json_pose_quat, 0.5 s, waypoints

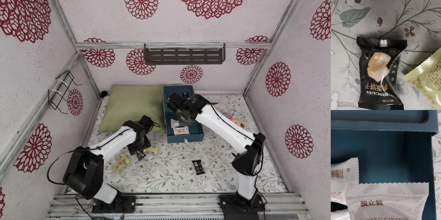R 331 -69 259, 50 -22 -84, -1 -97 25, 42. L 251 199 100, 14 8 -99, 47 -88 -1, 62. Camera -128 58 885, 64 0 -77, -1 -100 -1
{"right": {"position": [0.331, -0.069, 0.259], "rotation": [0.123, 0.958, 0.030, 0.258], "gripper": 0.042}, "left": {"position": [0.251, 0.199, 0.100], "rotation": [0.025, -0.967, -0.240, -0.077], "gripper": 0.062}}

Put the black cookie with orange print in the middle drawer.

{"right": {"position": [0.346, -0.073, 0.266], "rotation": [0.135, 0.952, 0.025, 0.272], "gripper": 0.040}, "left": {"gripper": 0.063}}
